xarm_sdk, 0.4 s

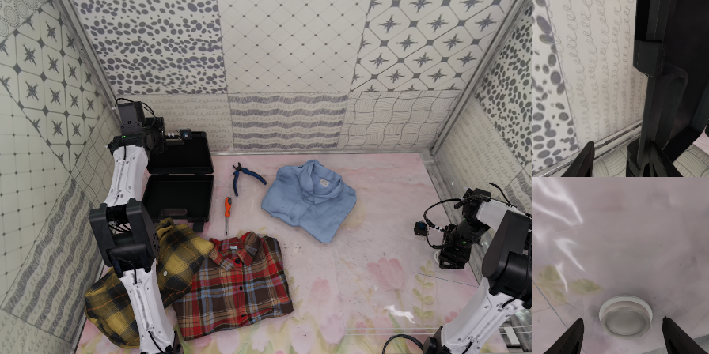R 293 -453 24, -2 0 -100, 86 -51 -2, 73. L 619 406 244, 84 -1 -55, -55 -1 -84, 49. Camera -112 77 893, 64 0 -77, -1 -100 -1
right.set_servo_cartesian([293.2, -452.7, 23.5, -179.1, 0.3, 59.5])
right.set_gripper_position(661)
left.set_servo_cartesian([618.7, 405.9, 244.3, -123.1, -0.4, -90.1])
left.set_gripper_position(448)

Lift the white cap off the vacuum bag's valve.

right.set_servo_cartesian([296.2, -451.9, 11.8, -179.5, 0.3, 59.5])
right.set_gripper_position(669)
left.set_servo_cartesian([618.5, 406.2, 244.2, -123.1, -0.4, -90.2])
left.set_gripper_position(447)
